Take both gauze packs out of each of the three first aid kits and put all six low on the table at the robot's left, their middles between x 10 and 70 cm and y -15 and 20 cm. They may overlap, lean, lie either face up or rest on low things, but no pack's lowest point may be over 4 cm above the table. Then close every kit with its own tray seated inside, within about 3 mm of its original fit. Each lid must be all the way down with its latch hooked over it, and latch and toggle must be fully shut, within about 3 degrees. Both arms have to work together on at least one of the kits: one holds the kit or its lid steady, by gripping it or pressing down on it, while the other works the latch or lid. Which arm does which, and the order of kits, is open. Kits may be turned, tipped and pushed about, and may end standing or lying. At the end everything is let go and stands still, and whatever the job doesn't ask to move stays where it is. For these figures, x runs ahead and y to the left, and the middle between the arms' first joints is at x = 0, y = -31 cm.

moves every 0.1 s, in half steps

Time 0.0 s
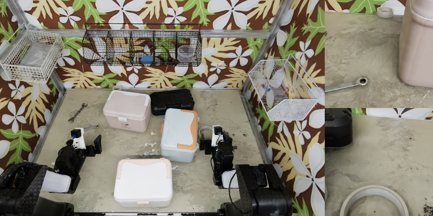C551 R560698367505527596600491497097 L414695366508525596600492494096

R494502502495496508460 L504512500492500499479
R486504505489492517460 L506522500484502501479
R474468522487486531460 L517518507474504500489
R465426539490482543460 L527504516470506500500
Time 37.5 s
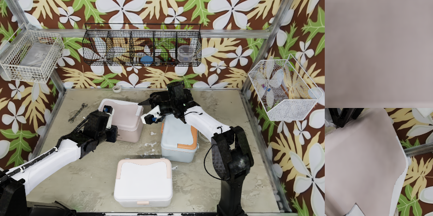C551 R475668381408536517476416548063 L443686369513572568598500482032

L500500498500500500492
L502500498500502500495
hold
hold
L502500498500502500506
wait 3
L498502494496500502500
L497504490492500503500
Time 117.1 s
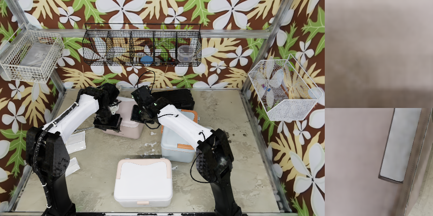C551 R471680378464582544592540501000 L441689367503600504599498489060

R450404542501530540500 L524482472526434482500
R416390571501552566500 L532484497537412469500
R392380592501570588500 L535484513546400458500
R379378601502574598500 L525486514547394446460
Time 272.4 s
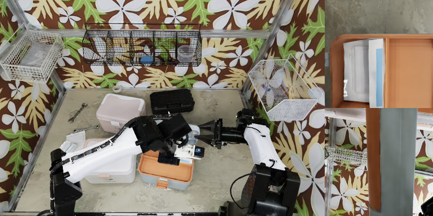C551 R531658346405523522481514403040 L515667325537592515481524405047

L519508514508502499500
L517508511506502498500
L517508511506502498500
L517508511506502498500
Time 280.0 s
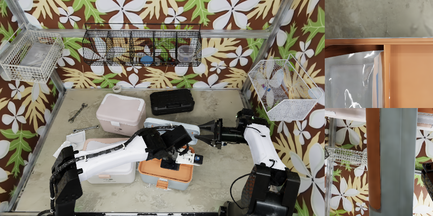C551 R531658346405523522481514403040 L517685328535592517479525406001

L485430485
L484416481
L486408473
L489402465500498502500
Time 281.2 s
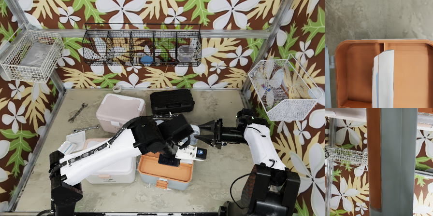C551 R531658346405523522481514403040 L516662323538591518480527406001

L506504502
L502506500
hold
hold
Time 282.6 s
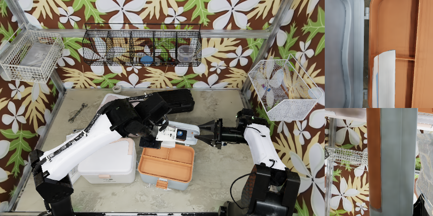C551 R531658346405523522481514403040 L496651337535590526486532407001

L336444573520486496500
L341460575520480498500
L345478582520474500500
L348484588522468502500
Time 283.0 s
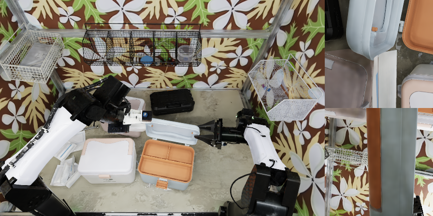C551 R531658346405523522481514403040 L469646350529587538501540408001

L347500586520464504500
L345510584518460503500
L344526574514458505500
L344536566512456503500
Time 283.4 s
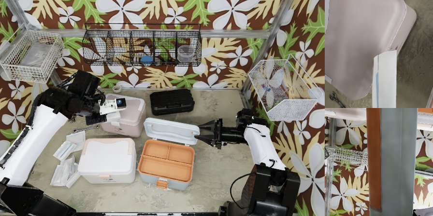C551 R531658346405523522481514403040 L442651363515587547524543413001

L345550550508456503500
L344556541506454500500
L347562534506454497500
L347566530508452495500
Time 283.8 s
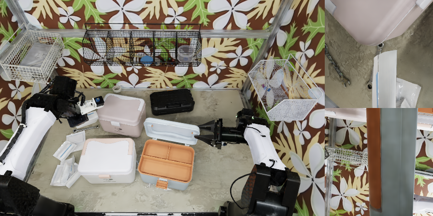C551 R531658346405523522481514403040 L415664369499589546548540422001

L349568526512454495500
L351566526516454495500
L360562525520458496500
L368560525520460496500
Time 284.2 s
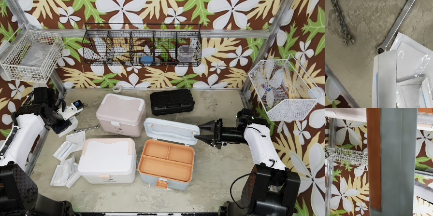C551 R531658346405523522481514403040 L389677370487588545567541438001

L402566522518472497500
L432574519516480497500
L473580508512490497500
L496580504512496497500
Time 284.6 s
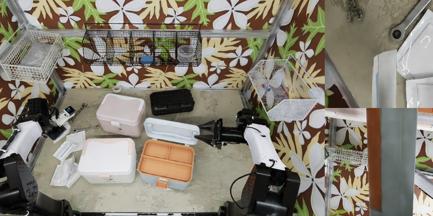C551 R531658346405523522481514403040 L379691370482587545574542448001

L510574497512498497500
L517568491510498499500
L523564488508500499500
L527558486508500499500
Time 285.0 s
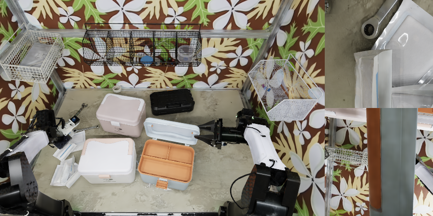C551 R531658346405523522481514403040 L382704366483588545575541448001

L523548486508500501500
L519538484506500500500
L511520491506500500540
L504508494504500500540
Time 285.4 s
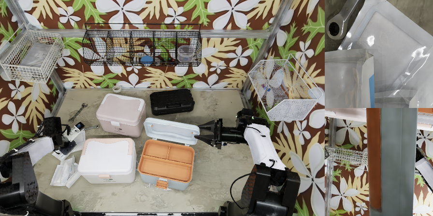C551 R531658346405523522481514403040 L385711364484588544575540447029

L500500498504498500525
hold
hold
hold
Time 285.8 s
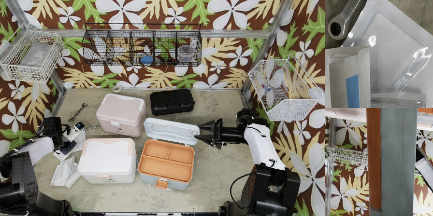C551 R531658346405523522481514403040 L385710364484588545575540448042

hold
L502500496
hold
L500496500
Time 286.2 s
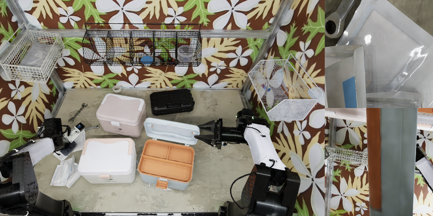C551 R531658346405523522481514403040 L385711363484588545575540448042

L500494502
L500494502
hold
hold
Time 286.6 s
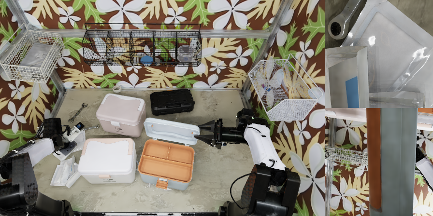C551 R531658346405523522481514403040 L385710363483587546575541449042

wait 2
R500500500506500497500 L503490486494500500500
R498498502513500493500 L506478474488500497500
R495498494525500486500 L506438470484500497500
R491498485538502481500 L506402474484500495500
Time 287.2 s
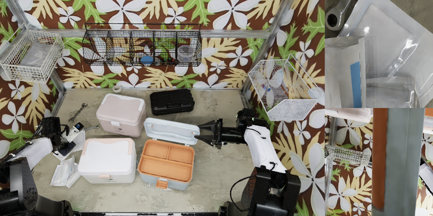C551 R531658346406524523481520404040 L385705361484589543576539447042

R490502469550504472500 L518374477487496493500
R491508463559506467500 L535370469485494491500
R491518459565508461500 L573390446473496490500
R493526459568510455500 L598408430465500491500
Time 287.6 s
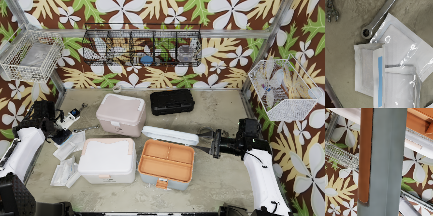C551 R528660336410530533485547413040 L392682361486589543576537447042

R495536461568510451500 L615426413458508503500
R499540468568510447500 L618434403455516514500
R498546474567508447500 L624448404462524527500
R500548478565508447500 L626458408469528534500
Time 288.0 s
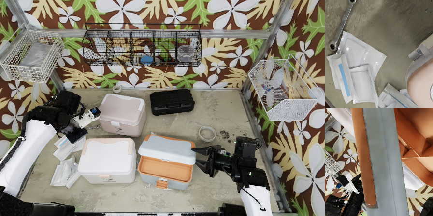C551 R525668325419538544497573432040 L418669351488594533563533430042

R497544484562502453506 L631482414481524531500
R497540490562496457506 L635494425492518523500
R496532496553492464500 L633498425505508510500
R496528498548488472500 L632494427514500499500
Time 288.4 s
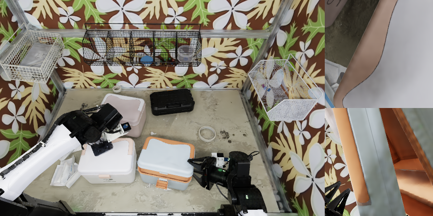C551 R523677319424542549515585450045 L445668338488593534545536418042

R500512496538488479500 L623486418524504496500
R503504492531488486500 L617478415530510498500
R511490485523488492500 L614478407539530509500
R516486473516488495500 L616480405547544518500
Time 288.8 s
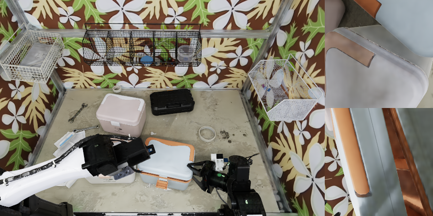C551 R524680317424543549522588458045 L469665319499588548531546417042

R526478476514492497500 L620506403553554520500
R528464476516492495500 L624526406553556520500
R527460492518492481500 L617564421545548514460
R526464506517490469500 L610596433537540509460
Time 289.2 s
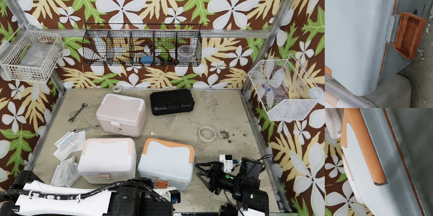C551 R530677316428545553525588459045 L489672299512576563499564423010

R504460522518478449500 L584614457526528506480
R495460542519470433500 L568614473518522505500
R468462552516460423500 L546588500514514505500
R460470569517462417500 L531566517512510505500
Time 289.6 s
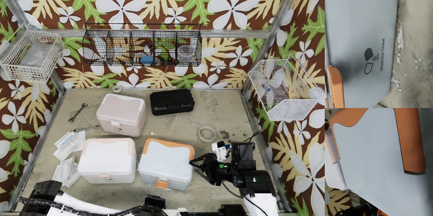C551 R525671317431563535557577472045 L497689294517573566489568427000

R449476578521468411500 L514538525509504507500
R445476584527476410500 L502524526509502509500
R442468578537484421460 L498514524509500511500
R444462570540490431460 L494514522509500513500
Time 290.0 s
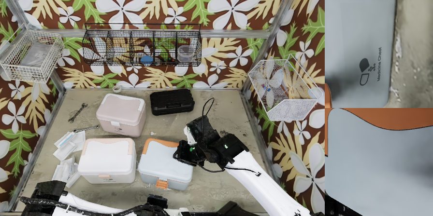C551 R510668324454585525587548496013 L499692295518573566489568428000

R458464553536496455476 L493512517509500513500
R467470539528500472500 L493512515509500513500
R490482529519504486500 L493512515509500513500
R500484524515506491500 L493512517509500513500
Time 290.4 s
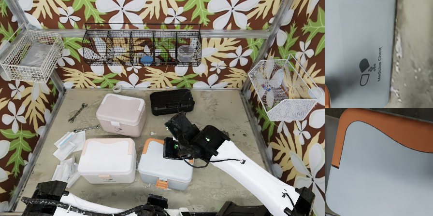C551 R504666328466589531594534505000 L499692295517572567487569429000

R502484522512506497500 L495510514507500511500
R498484520510506499500 L497502510505500506500
R497484518510504501500 L498498504
R495484518510504501500
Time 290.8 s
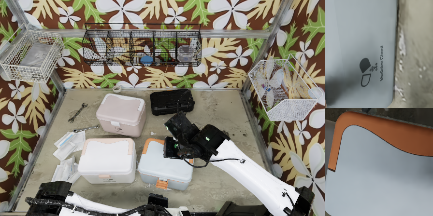C551 R505665328468589533594533505000 L498693297515571569485571431000

R495486516510504501500
R495490512508504503500
R495494510504502502500
R495496508
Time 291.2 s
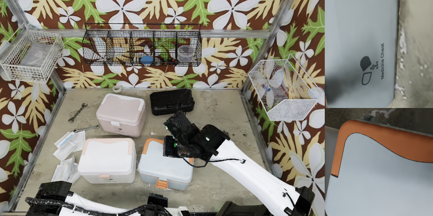C551 R505664330468588536594533504000 L498693297514571569485571431000

R496498504
hold
hold
hold
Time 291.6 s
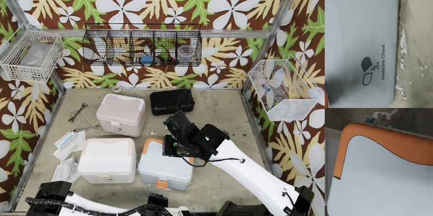C551 R504664330468587536594533504000 L498693297515571569485571431000

hold
R496508506502500502500 L500496504
R489514509505500506500 L499494508
R487542511505500506500 L503488518
R491570509 L504484526
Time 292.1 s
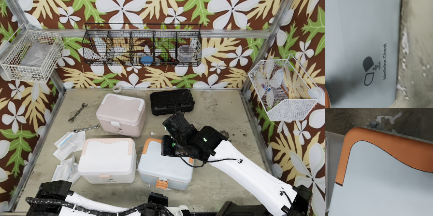C551 R503667332466586538594534505000 L498693298514571569484571431000

R500580504 L508484531
R502574500502498502500 L510486531
R504556494 L508486523
R509542491502498502500 L507486515498500494500
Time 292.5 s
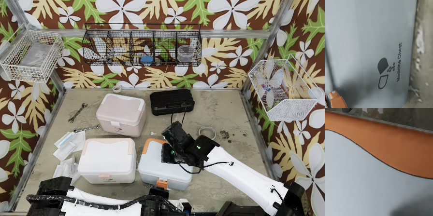C551 R503680331467587537594533505000 L498692303512571570484571431000

R511526489 L503482506498500494500
R513526487 L504476504497500494500
R513528485 L503468506497500494500
R513528483495498494500 L502462506
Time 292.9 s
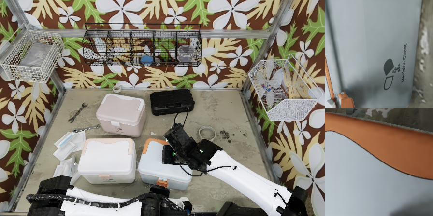C551 R503680331465585539593536506000 L499691304512570570484571431000

R513528483493498493500 L501464508497502494500
R514528481493498493500 L501464508497502494500
R516528481493500493500 L503468510497502494500
R514528479493498493500 L505472512497502494500
